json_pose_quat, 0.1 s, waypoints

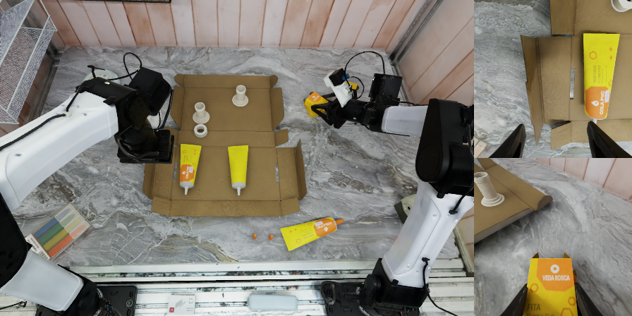R 513 -262 36, 60 62 -50, 72 -69 0, 44. L 301 178 98, 9 -1 -100, -2 -100 0, 63. Camera -5 8 702, 45 -3 -89, -2 -100 3
{"right": {"position": [0.513, -0.262, 0.036], "rotation": [0.195, -0.798, -0.340, -0.459], "gripper": 0.044}, "left": {"position": [0.301, 0.178, 0.098], "rotation": [0.002, 0.999, -0.009, 0.047], "gripper": 0.063}}

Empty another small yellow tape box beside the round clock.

{"right": {"rotation": [0.194, -0.799, -0.340, -0.457], "gripper": 0.041}, "left": {"rotation": [0.002, 0.999, -0.008, 0.051], "gripper": 0.064}}
